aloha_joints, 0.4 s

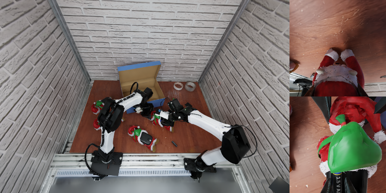R joints 38 87 59 -37 -13 -36, 256 -62 109, 18 42 -89, 96 -26 7, 21. L joints -32 111 85 -55 26 -107, 296 32 92, -12 -45 -88, 96 -28 1, 48. Camera -135 83 886, 61 1 -79, 7 -100 4
[-0.552, 1.940, 1.476, -0.955, 0.461, -1.873, 0.52, 0.661, 1.519, 1.031, -0.653, -0.229, -0.626, 0.23]

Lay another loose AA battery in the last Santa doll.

[-0.552, 1.940, 1.476, -0.955, 0.461, -1.873, 0.46, 0.670, 1.422, 1.050, -0.800, -0.196, -0.578, 0.23]
